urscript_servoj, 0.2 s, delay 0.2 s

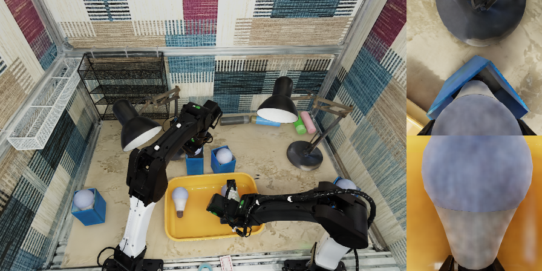R joints 68 98 53 -31 28 59, 200 -35 25, 49 1 -87, 7 -100 2, 30. L joints -31 122 122 -80 -16 -82, 405 112 155, 26 16 -95, 77 -63 10, 65. Camera -163 71 886, 65 0 -76, 1 -100 0
servoj([1.1816, 1.7031, 0.9283, -0.5355, 0.4816, 1.0241]) # right
rq_move(172) # right
servoj([-0.5470, 2.1331, 2.1278, -1.4027, -0.2729, -1.4251]) # left
rq_move(75) # left

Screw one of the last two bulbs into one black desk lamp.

servoj([1.1778, 1.7031, 0.9283, -0.5293, 0.4777, 1.0241]) # right
rq_move(216) # right
servoj([-0.5425, 2.1545, 2.1358, -1.3958, -0.2390, -1.4125]) # left
rq_move(106) # left
